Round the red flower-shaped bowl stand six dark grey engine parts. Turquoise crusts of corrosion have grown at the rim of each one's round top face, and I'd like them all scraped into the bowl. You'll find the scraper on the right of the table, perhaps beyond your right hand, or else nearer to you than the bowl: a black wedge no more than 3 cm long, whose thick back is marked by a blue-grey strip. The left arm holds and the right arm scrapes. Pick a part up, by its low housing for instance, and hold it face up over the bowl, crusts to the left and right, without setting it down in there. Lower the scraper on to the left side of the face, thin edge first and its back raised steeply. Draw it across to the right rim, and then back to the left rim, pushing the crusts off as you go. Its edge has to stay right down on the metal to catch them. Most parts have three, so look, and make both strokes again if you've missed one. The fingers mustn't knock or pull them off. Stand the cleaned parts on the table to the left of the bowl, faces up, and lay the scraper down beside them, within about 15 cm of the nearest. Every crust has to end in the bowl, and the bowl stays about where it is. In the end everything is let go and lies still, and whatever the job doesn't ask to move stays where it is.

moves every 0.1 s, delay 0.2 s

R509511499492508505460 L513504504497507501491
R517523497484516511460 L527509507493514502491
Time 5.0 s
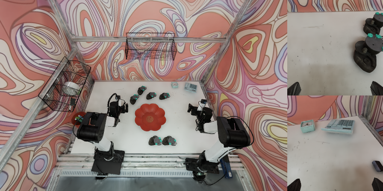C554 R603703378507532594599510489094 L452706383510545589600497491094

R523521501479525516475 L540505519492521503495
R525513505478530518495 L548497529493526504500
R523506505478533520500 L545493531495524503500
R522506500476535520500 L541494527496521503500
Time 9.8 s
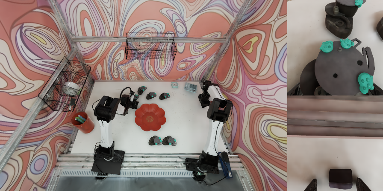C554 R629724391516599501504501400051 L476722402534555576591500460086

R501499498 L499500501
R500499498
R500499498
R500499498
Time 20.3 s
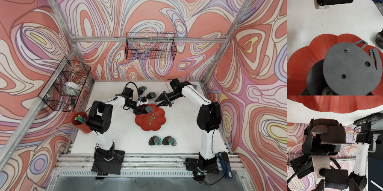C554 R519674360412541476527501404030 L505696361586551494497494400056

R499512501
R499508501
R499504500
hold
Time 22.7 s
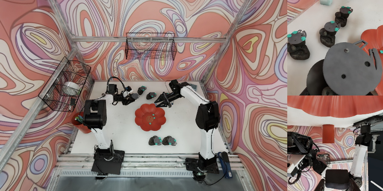C554 R519678361413541474528500404030 L475697392577550539545499411056

L432525555502461504490
L430523555502461504490
L429521557503463504490
L426516561505464504490
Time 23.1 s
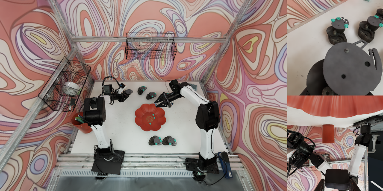C554 R519678361413541474528500404030 L459703406561552560571498430056

L428515560507468505490
L431517556508472505490
L442520544507478505490
L452522533506484505490
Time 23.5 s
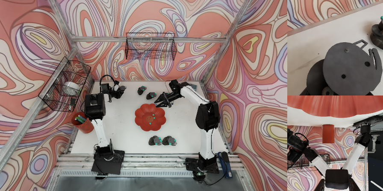C554 R519678361413541474528500404030 L444709421542553574587497452056

L466522520504488505490
L475522514503491504490
L483522507501494503490
L488523503499496502490
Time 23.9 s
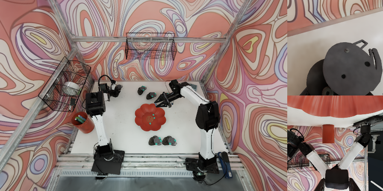C554 R519678361413541474528500404030 L435716428535553577592497460056

L487517503500496502490
L487512504501495502490
L486509505502495503490
L485509506502495503490
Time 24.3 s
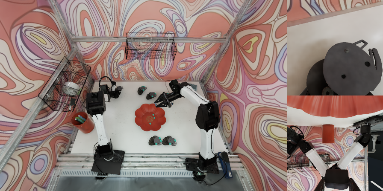C554 R519678361413541474528500404030 L435720427536555576592495460056

L486509506502495503490
L485509505502495503490
L486508505502495503490
L488503505503495503490
L491502504501496503490
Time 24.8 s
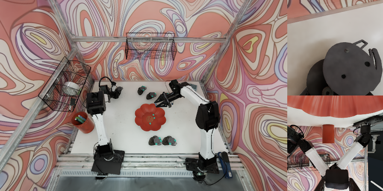C554 R519678361413541474528500404030 L435722428536555576592495461056

L495502502500497502490
L498502500
hold
hold
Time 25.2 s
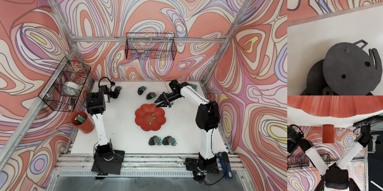C554 R519678361413541474528500404030 L432722429532554578593498464056

L501502499
L501502499
L501502499
L501502499
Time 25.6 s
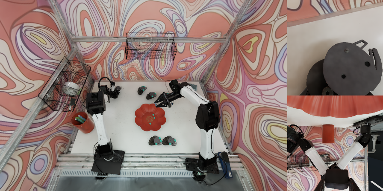C554 R519678361413541474528500404030 L432722429531554578593498465056

L501502499
L501502499
L501501499
L501501499500501500530
L501501499500501500530
L501493488497501499526
L500488475493502498500
L496462469494501498500
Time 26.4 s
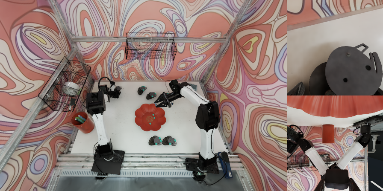C554 R519678361413541474528500404030 L431721430530553579593499464084

L492436467496501499500
L516432477499504500500
L544445484499507500500
L571480489495510499500
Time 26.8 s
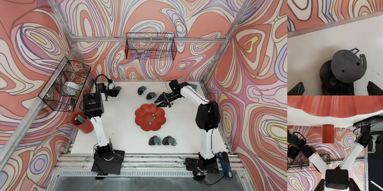C554 R519678361413541474528500404030 L429707426529552580594499466085

L587505491492511499500
L585518492492509499500
L577522493493506500500
L571529495494505501500
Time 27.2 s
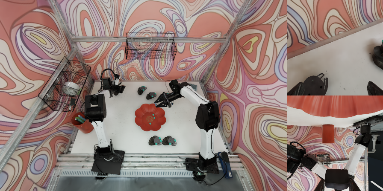C554 R519678361413541474528500404030 L451695425539549578589502454085

L570537496494504501500
L560541496493503501500
L550535497494502501500
L526519500496500501500
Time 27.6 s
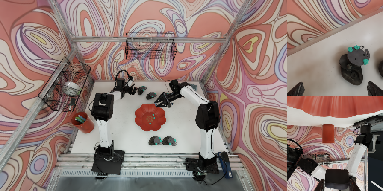C554 R519678361413541474528500404030 L478700423547551572584501445085

L508508502
L496504502498497501500
L495506500498498501500
L495508498497498501500
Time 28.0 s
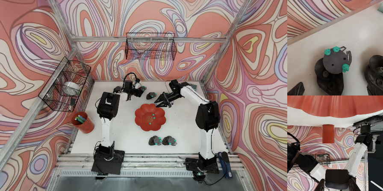C554 R519678361413541474528500404030 L489705423549553570582500443085

L496509497497498501500
L496509497497499501500
L497509497497499501500
L497509497497500501500
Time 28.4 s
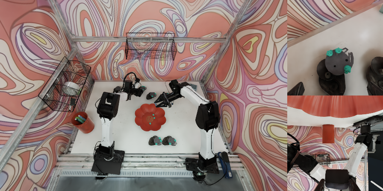C554 R519678361413541474528500404030 L488705423548552570583500444085

L498508497497500501500
L498507497
L499504497
L500502498
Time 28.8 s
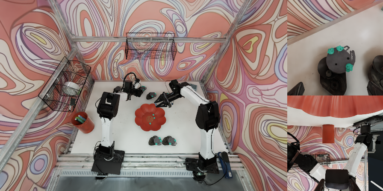C554 R519678361413541474528500404030 L488706423547554570583500444085

L500501498
hold
hold
hold
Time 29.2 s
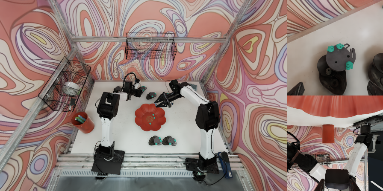C554 R519678361413541474528500404030 L487707423547555569583499444085

L502507504501499500500
L504514509502498500500
L507525514501497500500
L511530518501497500500
L512521521503498499500
L515510522505499498500
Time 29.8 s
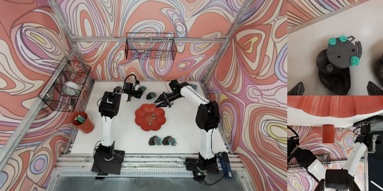C554 R519678361413541474528500404030 L487716424545558568584499446085

L514499520507500498500
L513500516505500498500
L510500510503500498500
L509500505
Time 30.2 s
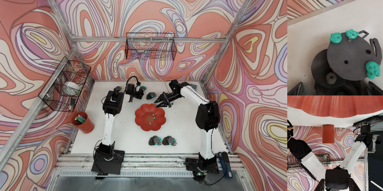C554 R519678361413541474528500404030 L489722428544557570585500447085

L508500502
L508500502
L508500502
L508500502
L507500501
L504500501
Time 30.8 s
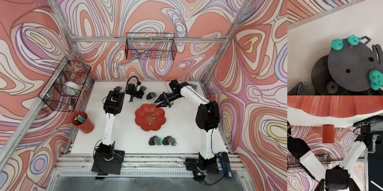C554 R519678361413541474528500404030 L490722430544555571585500447085

hold
hold
hold
hold
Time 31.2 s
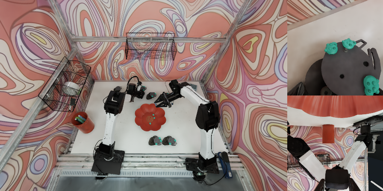C554 R519678361413541474528500404030 L491722430545554571585499447085

L500501500500500501460
L501501500500500501460
L501501500500500500460
L501501500500500500460
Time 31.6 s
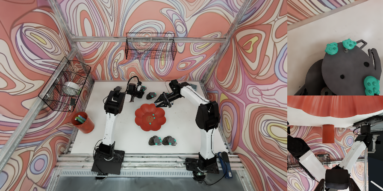C554 R519678361413541474528500404030 L491722430545554571585499447062

L501501500500500500460
L501501500500500500460
L504461507508501498490
L507421515516503496490
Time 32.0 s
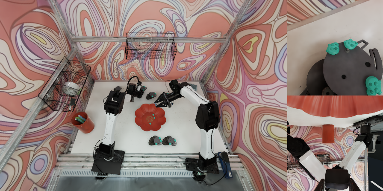C554 R519678361413541474528500404030 L491722430545554571585499447056

L510399506516506496490
L512377496517510496490
L514366480519519495490
L514368466520526495490
L512399447517532497490
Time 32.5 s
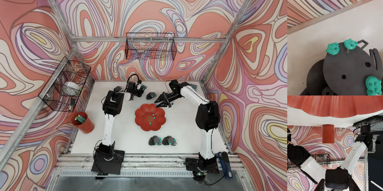C554 R519678361413541474528500404030 L492713428547556569583498445056

L508435432511536499490
L504466425506538500490
L505479422505539499490
L508478421506540497490
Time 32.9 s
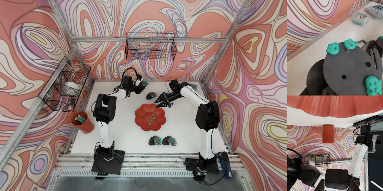C554 R519678361413541474528500404030 L495690417563548561569501428056

L512473421508540495490
L517468424509539493490
L519470425509537492490
L524481426506534493490
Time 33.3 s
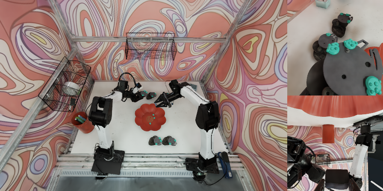C554 R519678361413541474528500404030 L494695393578554530539495408056

L528492425502531494490
L531497431500526495490
L529498438499521495490
L519487460502513493490
